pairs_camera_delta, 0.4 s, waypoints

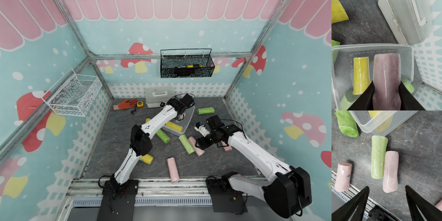R 226 208 708, -31 47 82, 83 -28 48, 77. L 64 13 797, -8 7 99, 43 -90 10, 35. Camera 797, 0 -62 -78

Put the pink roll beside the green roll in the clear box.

R: position x=+8 y=+2 z=+7 rotation rx=+3.3 ry=+1.9 rz=+0.8 grip=+1 | L: position x=+2 y=+6 z=+8 rotation rx=+0.0 ry=-3.7 rz=+0.1 grip=-11
